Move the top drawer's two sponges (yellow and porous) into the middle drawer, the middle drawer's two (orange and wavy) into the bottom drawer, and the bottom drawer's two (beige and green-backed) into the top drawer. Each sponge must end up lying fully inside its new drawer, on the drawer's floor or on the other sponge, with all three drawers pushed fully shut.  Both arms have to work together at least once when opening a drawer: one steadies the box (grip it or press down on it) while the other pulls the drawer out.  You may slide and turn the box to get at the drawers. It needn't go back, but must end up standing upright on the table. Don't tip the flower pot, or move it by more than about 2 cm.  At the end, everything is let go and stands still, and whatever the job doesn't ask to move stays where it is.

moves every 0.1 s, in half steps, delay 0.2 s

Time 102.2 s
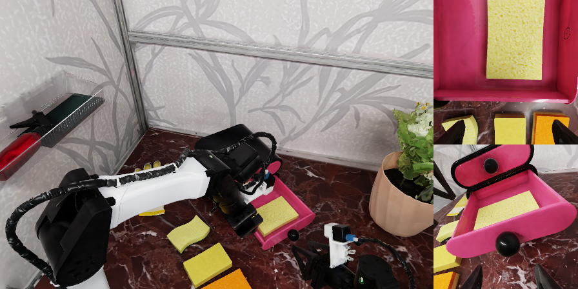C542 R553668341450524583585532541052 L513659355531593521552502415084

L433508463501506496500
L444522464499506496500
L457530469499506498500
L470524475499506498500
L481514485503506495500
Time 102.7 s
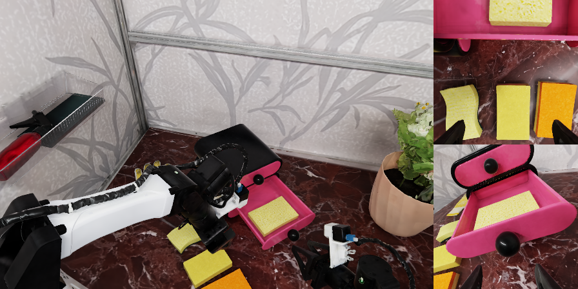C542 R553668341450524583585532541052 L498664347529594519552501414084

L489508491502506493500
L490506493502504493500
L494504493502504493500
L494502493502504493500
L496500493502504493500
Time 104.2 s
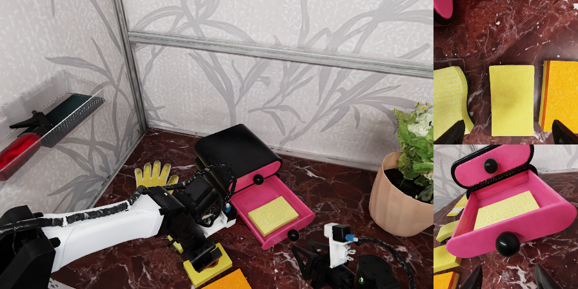C542 R553668341450524583585532541052 L493672343529594518550501413084

L499498498
hold
hold
hold
hold
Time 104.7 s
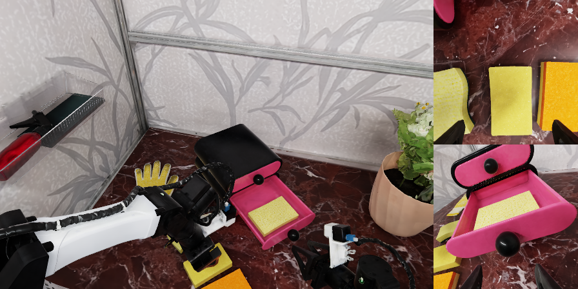C542 R553668341450524583585532541052 L493671343531593518549500413084

L501528498
L504552493500498500500
L505550494
L510548499
L516542506
L514546504502496499500
L511542503
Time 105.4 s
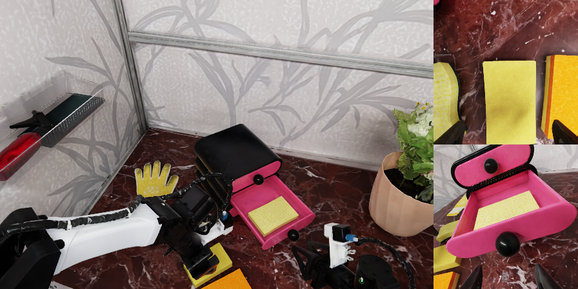C542 R553668341450524583585532541052 L492680342531593518550500413084

L510534505
L510528507
L508526506
L506524505
L505524503
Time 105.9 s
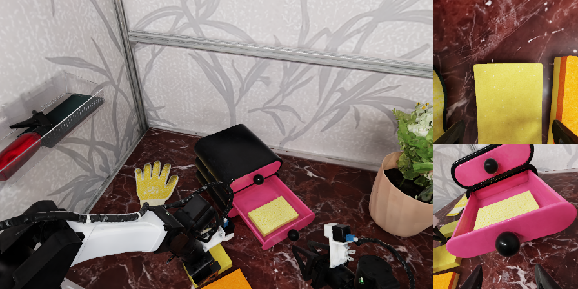C542 R553668341450524583585532541052 L493686342531593517550499413084

L502524501
L502522501
L502518501
L502512501
L502510501
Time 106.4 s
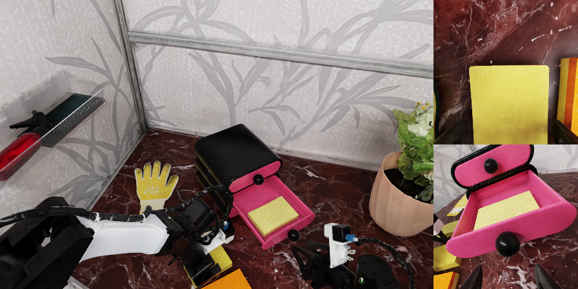C542 R553668341450524583585532541052 L494689342532593518550499413084

L500510500
L499510498
L499510498
L498508499
L498504501
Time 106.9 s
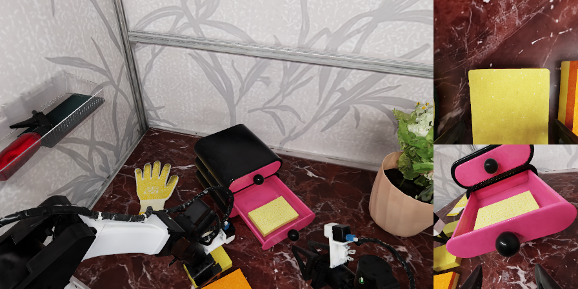C542 R553668341450524583585532541052 L494690342532593518550499413084

hold
hold
hold
L500500500500500500465
L500500500500500500465
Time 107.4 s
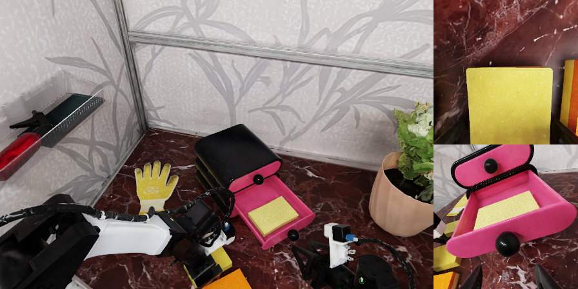C542 R553668341450524583585532541052 L494690342530593518551500414084

L500500500500500500481
L500500500500500500495
L500500500500500500495
L500500500500500500495
L500500500500500500505
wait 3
L500476500
L500452500
L504410501
L510374507
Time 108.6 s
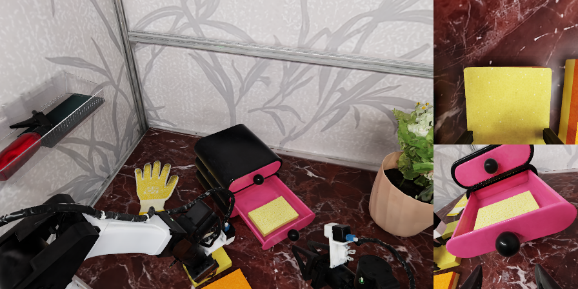C542 R553668341450524583585532541052 L493690341530594518551500414055

L510354505
L499356496497502503500
L507374496493502506500
L520386503492502509500
L539428513492502509500
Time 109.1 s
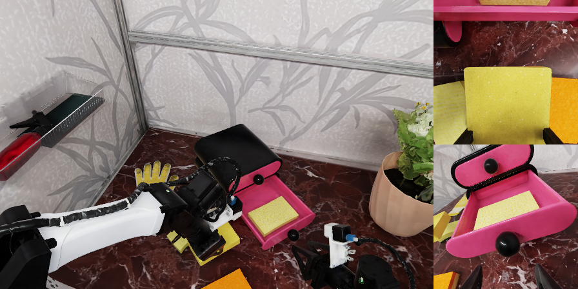C542 R553668341450524583585532541052 L499662346534591522551502414055

L550470523490500509500
L553498526491498511500
L534500517494498508500
L543490527
L551484533
